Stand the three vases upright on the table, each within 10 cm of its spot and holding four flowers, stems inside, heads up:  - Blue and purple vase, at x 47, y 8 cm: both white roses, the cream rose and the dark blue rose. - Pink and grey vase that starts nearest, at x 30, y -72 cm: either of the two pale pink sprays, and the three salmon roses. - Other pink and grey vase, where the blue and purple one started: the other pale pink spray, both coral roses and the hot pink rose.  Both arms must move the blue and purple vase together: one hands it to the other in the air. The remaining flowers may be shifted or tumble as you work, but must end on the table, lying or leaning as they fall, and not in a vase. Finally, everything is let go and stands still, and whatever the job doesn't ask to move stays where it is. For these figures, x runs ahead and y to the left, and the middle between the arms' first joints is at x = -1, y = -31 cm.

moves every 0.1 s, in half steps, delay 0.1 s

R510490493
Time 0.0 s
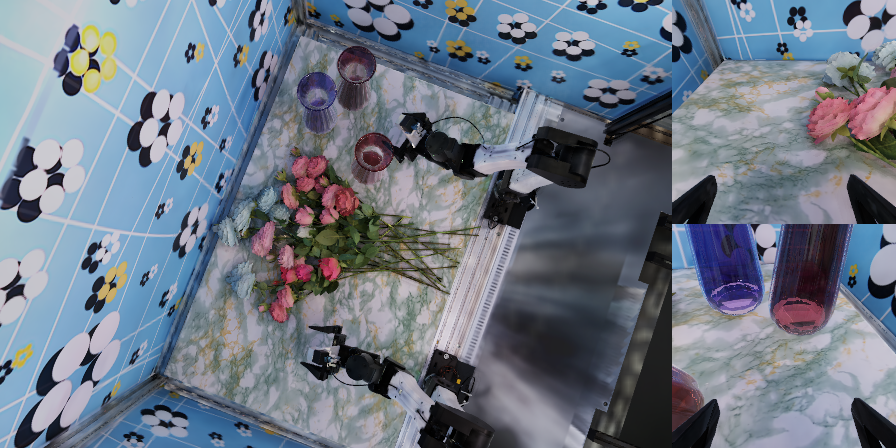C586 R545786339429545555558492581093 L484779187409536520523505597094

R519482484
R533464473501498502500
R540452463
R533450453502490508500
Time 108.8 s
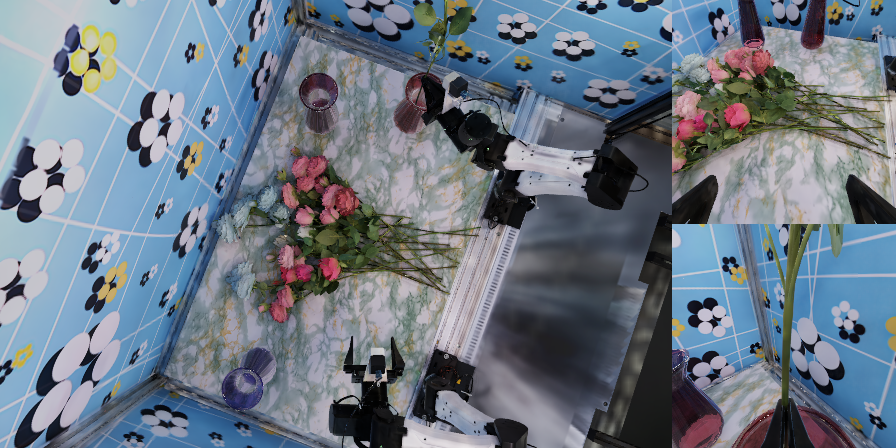C586 R557740356445503583583509555002 L528745198502548588600500498092

R501506502499500498524
R501506502
R500506500
R500506500
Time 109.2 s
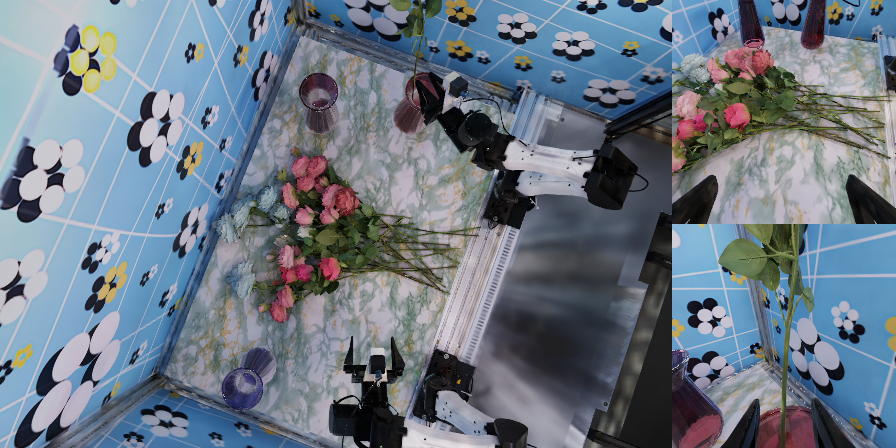C586 R557740356445503584583509554036 L528745198502548588600500498092

R500506500
R500506500
R500506500
R500506500
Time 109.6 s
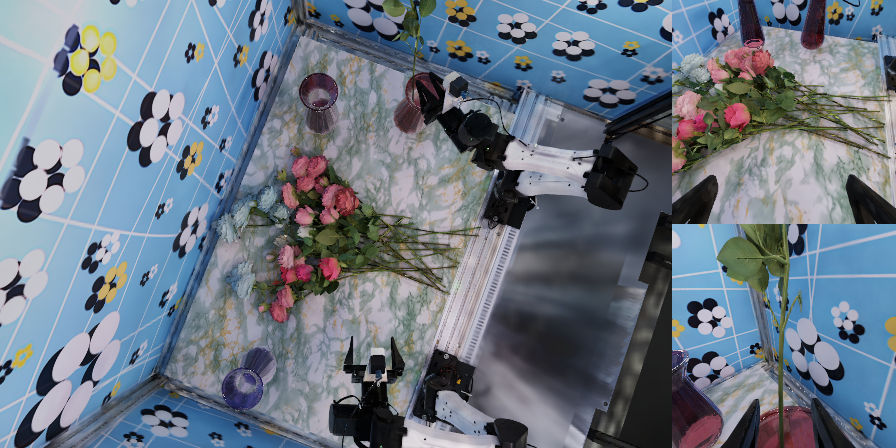C586 R557740356445503583583509555036 L528745198502548588600500498092

R500506500
R500506500
R500506500
R500506500
R500506500
R500506500
R500506500
R500506500
R500506500
R510502484
R520498468
R536494445
R545482432
R541474447
R541466451501504502500
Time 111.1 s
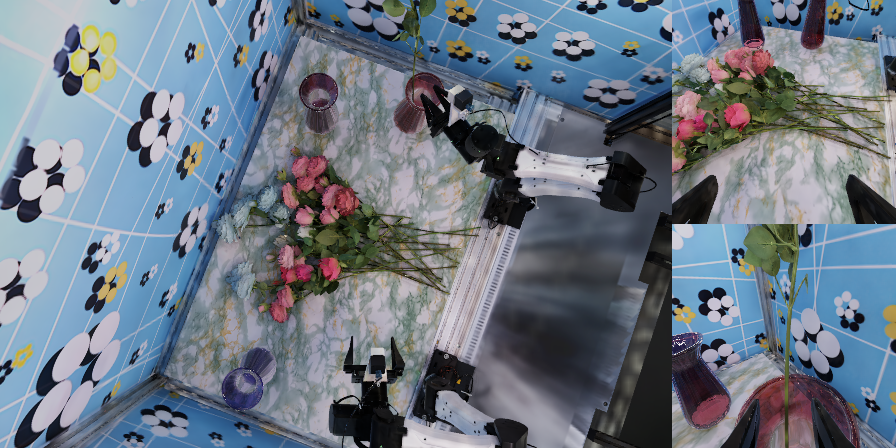C586 R561741347442506581581507558036 L528745198502548588600500498092

R541472447498500496500
R530476434495488489500
R524474435492480484500
R513476440490474478500
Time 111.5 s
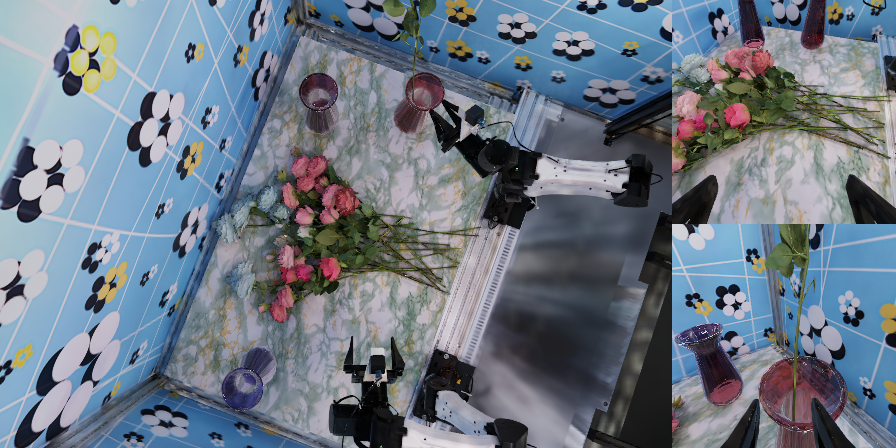C586 R565739337437509577578505563036 L528745198502548588600500498092

R505470437489468477500
R501476433488462475500
R500478427487458473500
R499482425487458473500
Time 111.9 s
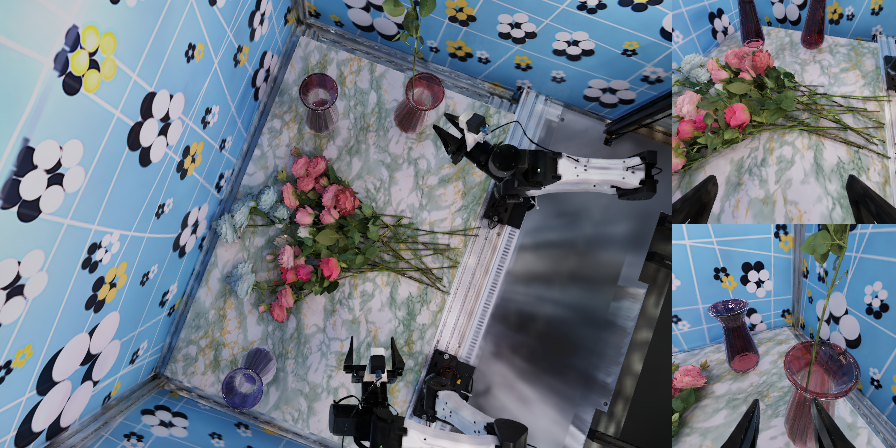C586 R565738328428523565567499574036 L528745198502548588600500498092

R499482420487458473500
R496492419488462470500
R493504417489464468500
R491510418490468465500
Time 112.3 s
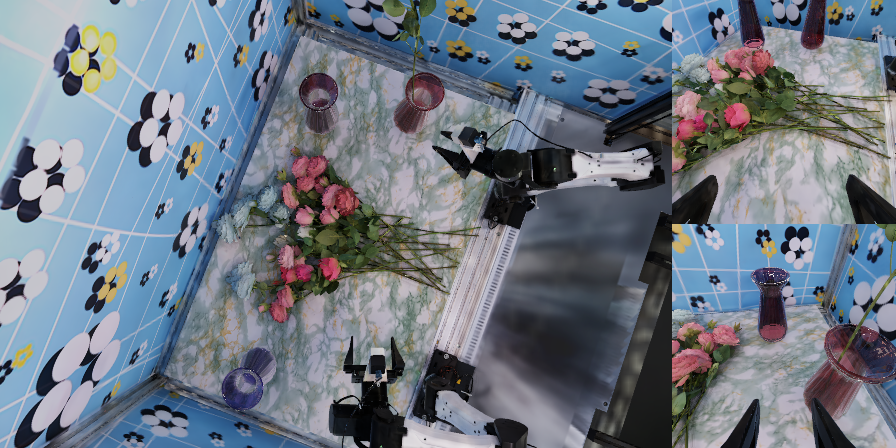C586 R564739315421540546548494587036 L528745198502548588600500498092

R493512421492470466500
R494506423493472468495
R494504423491472469495
R493500421491472469500
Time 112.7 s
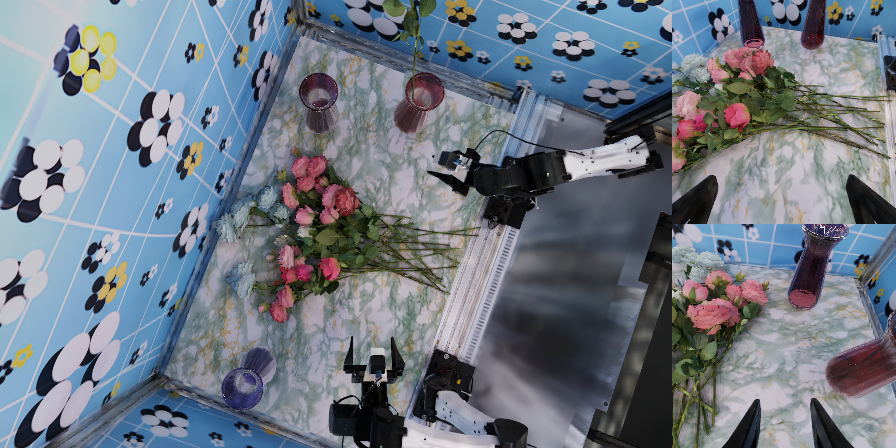C586 R562745304426559532532488594034 L528745198502548588600500498092

R490500420491472469500
R489502418490472469500
R489504418490472469500
R489500418490472469495
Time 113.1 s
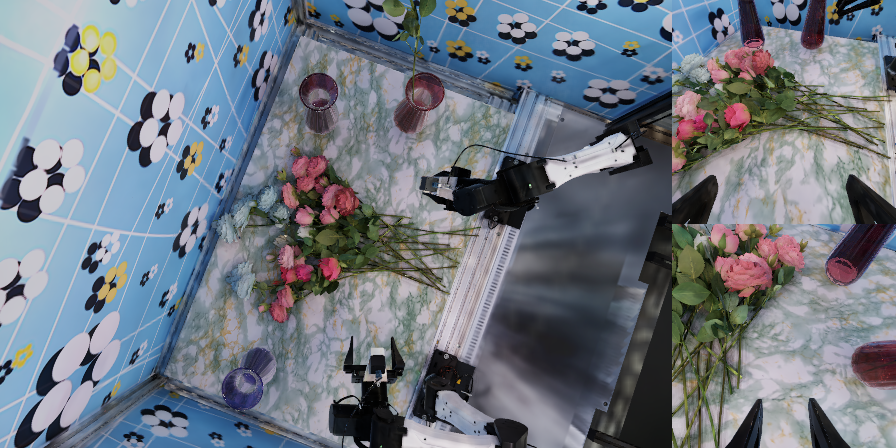C586 R560752290440578519511485598031 L528745198502548588600500498092

R488500417490470469495
R489502414490468469500
R489504414489468468500
R488504412491466467500
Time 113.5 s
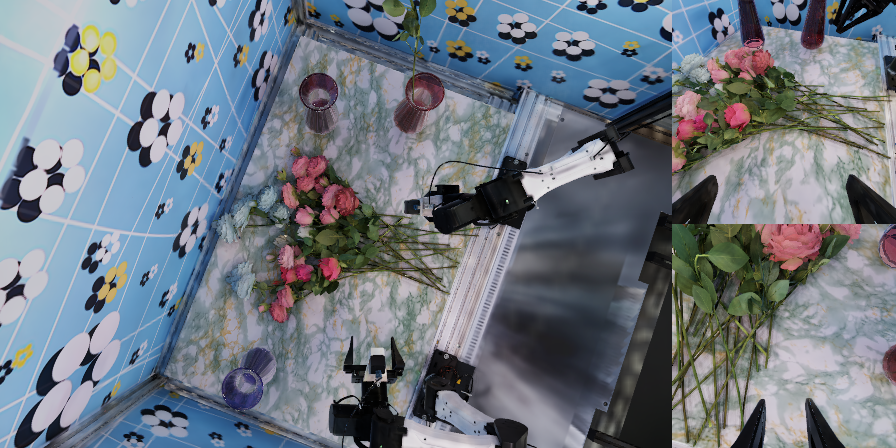C586 R558756279454588509497488599027 L528745198502548588600500498092

R488504412491464467500
R489510418490466471500
R493512430490468476500
R496504451493476486500
